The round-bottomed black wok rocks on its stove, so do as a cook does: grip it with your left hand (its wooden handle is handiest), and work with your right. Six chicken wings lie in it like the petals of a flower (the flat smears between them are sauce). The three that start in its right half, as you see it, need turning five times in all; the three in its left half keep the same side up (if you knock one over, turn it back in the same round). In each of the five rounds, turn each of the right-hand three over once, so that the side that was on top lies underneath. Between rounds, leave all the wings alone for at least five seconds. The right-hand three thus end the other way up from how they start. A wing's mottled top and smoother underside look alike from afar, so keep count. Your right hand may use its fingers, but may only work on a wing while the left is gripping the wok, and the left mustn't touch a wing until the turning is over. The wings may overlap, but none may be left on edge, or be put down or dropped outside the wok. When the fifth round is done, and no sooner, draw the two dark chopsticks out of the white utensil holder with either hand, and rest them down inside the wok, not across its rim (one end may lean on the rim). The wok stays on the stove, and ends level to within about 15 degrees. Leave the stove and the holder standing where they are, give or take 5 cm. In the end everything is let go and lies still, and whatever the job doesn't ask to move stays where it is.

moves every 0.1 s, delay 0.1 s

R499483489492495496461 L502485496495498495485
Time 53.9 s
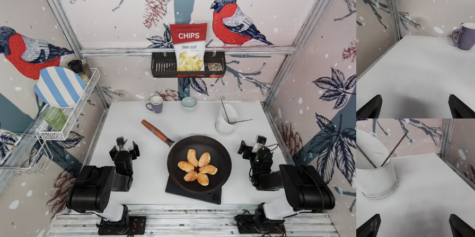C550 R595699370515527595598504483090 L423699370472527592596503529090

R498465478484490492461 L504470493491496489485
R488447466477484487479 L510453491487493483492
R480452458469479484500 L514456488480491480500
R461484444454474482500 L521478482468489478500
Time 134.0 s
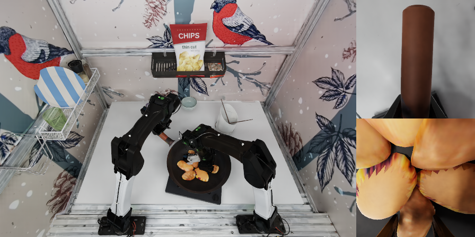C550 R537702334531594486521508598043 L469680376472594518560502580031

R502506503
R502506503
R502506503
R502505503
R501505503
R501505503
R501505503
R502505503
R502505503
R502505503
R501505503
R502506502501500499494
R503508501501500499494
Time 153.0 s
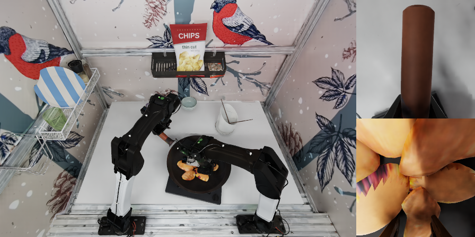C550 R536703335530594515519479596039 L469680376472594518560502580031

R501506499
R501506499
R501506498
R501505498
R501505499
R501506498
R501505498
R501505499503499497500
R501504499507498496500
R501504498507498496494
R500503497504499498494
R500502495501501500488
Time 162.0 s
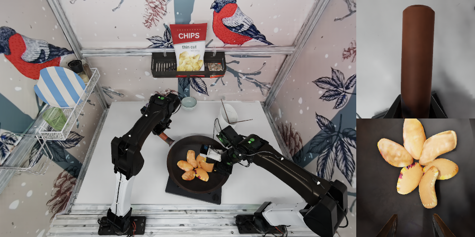C550 R538684328465593510533503594044 L469680376472594518560502580031

R496496505503500502500
R498497502
hold
hold
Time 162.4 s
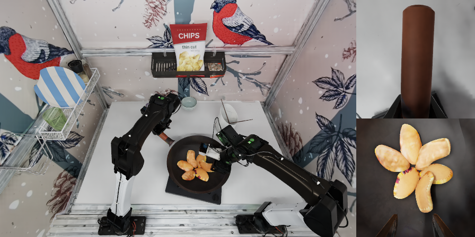C550 R537683330463592513533500594044 L469680376472594518560502580031

hold
hold
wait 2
R500505499496499491494
R499510498492498483494
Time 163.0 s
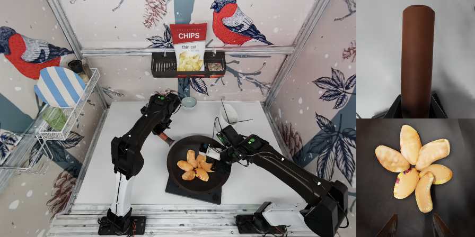C550 R537683330463592513533500594044 L469680376472594518560502580031

R498517499488497473488
R501523499485497467488
R507527496484498463488
R511529494483498461488
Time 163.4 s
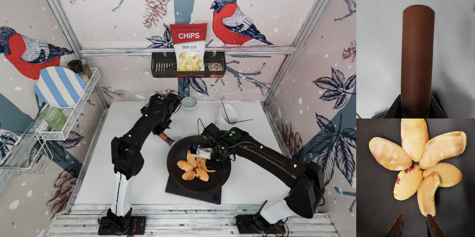C550 R532688330485599502528503596027 L469680376472594518560502580031

R513527493484498463488
R515526492484498464489
R517517491488499474491
R518509492492500483493
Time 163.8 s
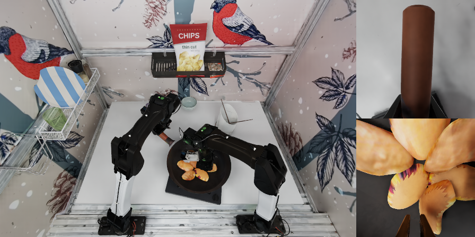C550 R531698330517598487527508596010 L469680376472594518560502580031

R520506491495500490495
R519509492497500493500
R519512492497500494500
R516510495498500496500
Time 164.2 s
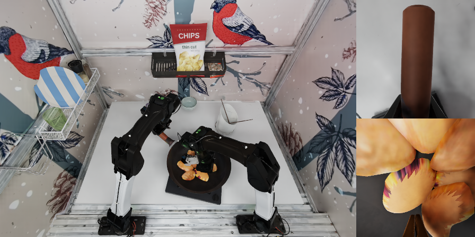C550 R534700329525596484528509596000 L469680376472594518560502580031

R511503500500500497500
R510499503502499497500
R512496508506497494500
R517495512509496491500
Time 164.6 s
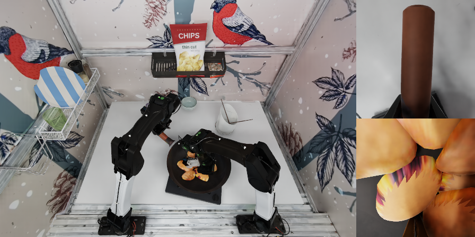C550 R536704328527595484527508596000 L469680376472594518560502580031

R520493518513494488500
R522491521515493486500
R515490514511495489500
R508489506505497493500
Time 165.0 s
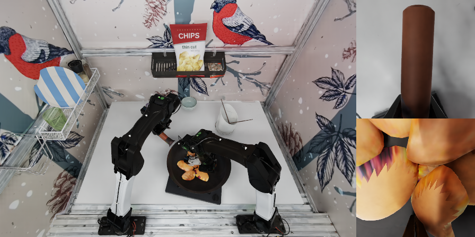C550 R539703333535594497523494597000 L469680376472594518560502580031

R500484499500499496500
R494479497498500498500
R495473496500502512540
R501473493502503524540
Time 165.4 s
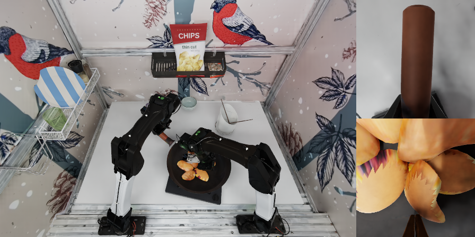C550 R537698335534594503522489597008 L469680376472594518560502580031

R505469489504504538529
R501463491507504548506
R493467492507502551500
R485474491506500550500
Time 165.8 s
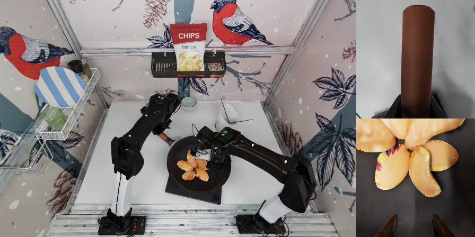C550 R540688331499600510532491594045 L469680376472594518560502580031

R482487494502497535500
R482493499500496521500
R484497504499496511500
R490501504499497506500
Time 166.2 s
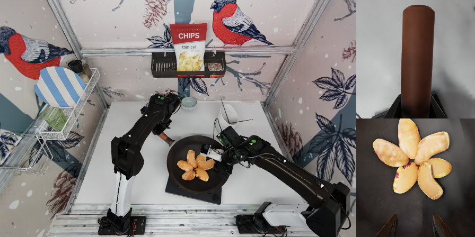C550 R538682328466593514535498594045 L469680376472594518560502580031

R495503503499498503500
R497504502
R499505501
R500504501
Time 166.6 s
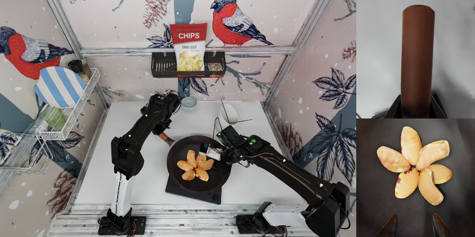C550 R536682329463592514533499594045 L469680376472594518560502580031

hold
hold
hold
hold
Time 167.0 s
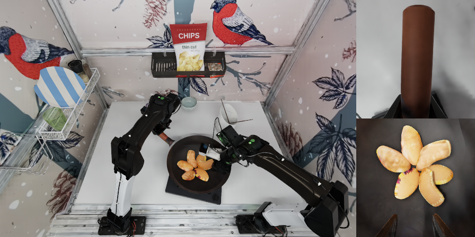C550 R536683329462592513533500594045 L469680376472594518560502580031

hold
hold
hold
hold
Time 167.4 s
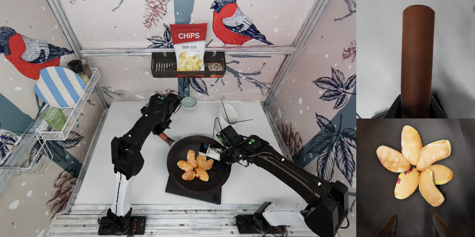C550 R536683329462592513533500595045 L469680376472594518560502580031

hold
hold
hold
hold
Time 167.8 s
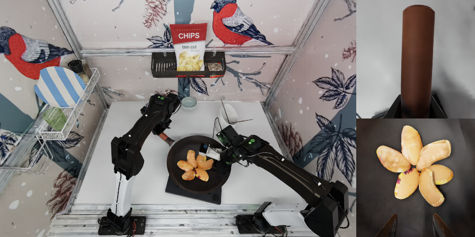C550 R536683329462592513533500595045 L469680376472594518560502580031

hold
hold
hold
hold
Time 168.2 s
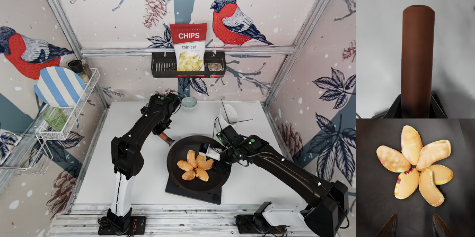C550 R536683329462592513533500595045 L469680376472594518560502580031

hold
hold
hold
hold
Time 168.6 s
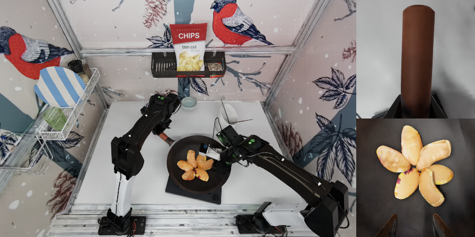C550 R536683329462592513533500595045 L469680376472594518560502580031

hold
hold
hold
hold
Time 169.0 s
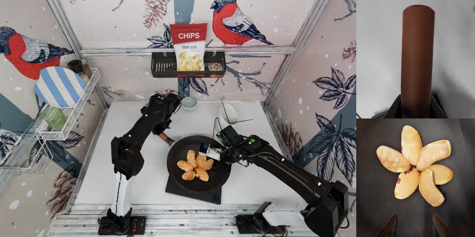C550 R536683329462592513533500595045 L469680376472594518560502580031

hold
hold
hold
hold
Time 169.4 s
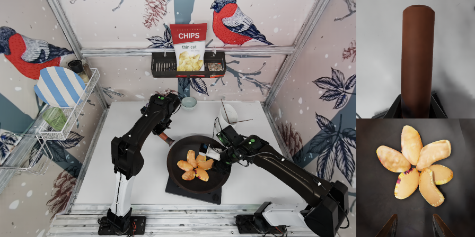C550 R536683329462592513533500595045 L469680376472594518560502580031

hold
hold
hold
hold
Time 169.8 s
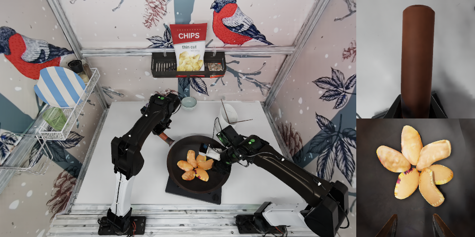C550 R536683329462592513533500595045 L469680376472594518560502580031

hold
hold
hold
hold
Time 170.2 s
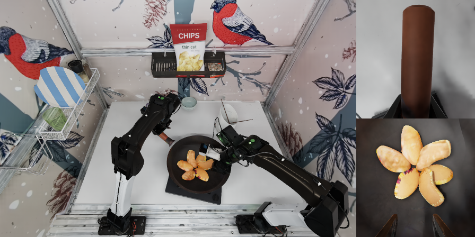C550 R536683329462592513533500594045 L469680376472594518560502580031

hold
hold
hold
hold
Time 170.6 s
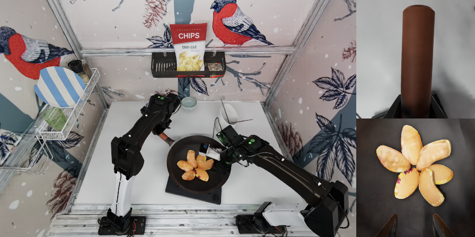C550 R536683329463592513533500594045 L469680376472594518560502580031

hold
hold
hold
hold
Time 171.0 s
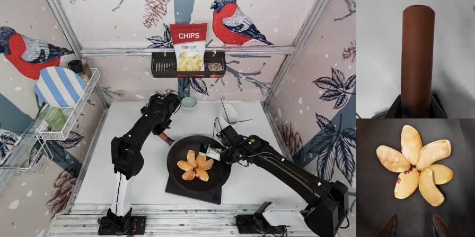C550 R536683329463592513533500594045 L469680376472594518560502580031

hold
hold
hold
hold
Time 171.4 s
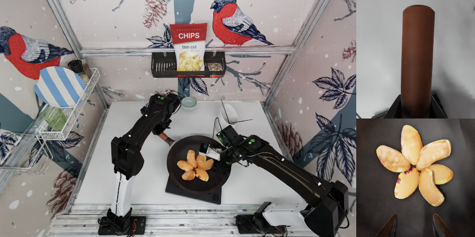C550 R536683329463592513533500594045 L469680376472594518560502580031

hold
hold
hold
hold
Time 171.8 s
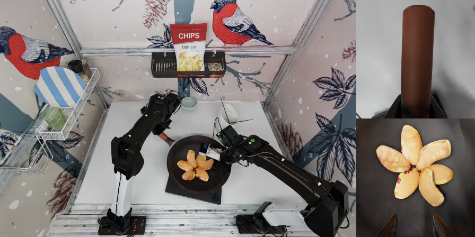C550 R536683329463592513533500594045 L469680376472594518560502580031

hold
hold
R491509501492508495506
R482518502484517489506
R475528504477528482500
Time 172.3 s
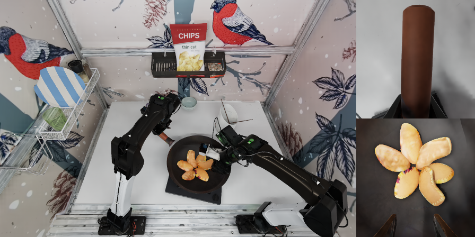C550 R536685329466593510536503593049 L469680376472594518560502580031

R472531504476534479500
R480532501479538477500
R488532497481538476500
R497519495488528482500
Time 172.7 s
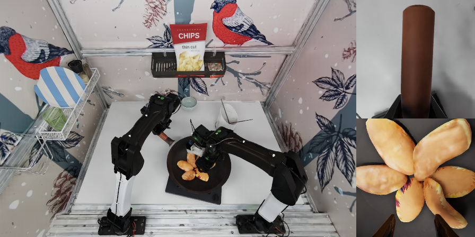C550 R527695332484599495559513580050 L469680376472594518560502580031

R501507494493517489500
R503497495498509495500
R501495497499504497500
R500495498
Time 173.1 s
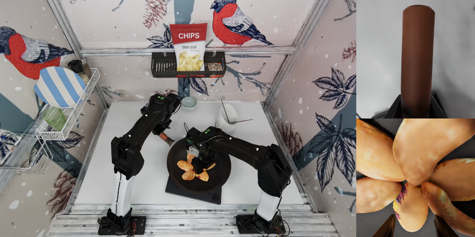C550 R526701331496599486577512563050 L469680376472594518560502580031

R499495498
R499497498
R499500498
hold
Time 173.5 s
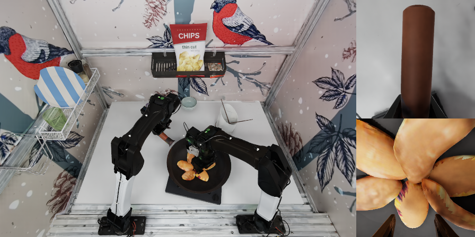C550 R525699331496599486578511562050 L469680376472594518560502580031

hold
hold
hold
hold
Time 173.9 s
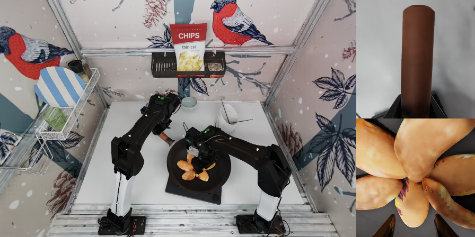C550 R525699331497599486578511562050 L469680376472594518560502580031

hold
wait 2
R500501500500499500494
R501502499500497500494
R502505499500498500495
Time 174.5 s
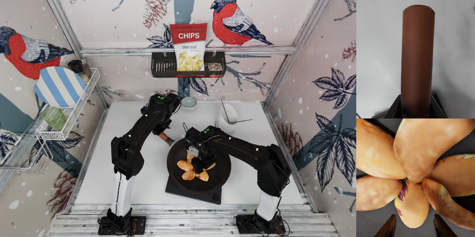C550 R525700331497599486578511562047 L469680376472594518560502580031

R502507498
R502511497
R503515496
R504517496
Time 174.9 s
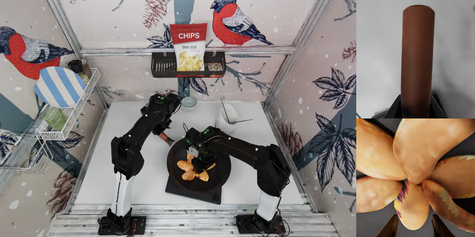C550 R525700331497599486578511562044 L469680376472594518560502580031

R503516497
R502514498
R501512498
R502510499
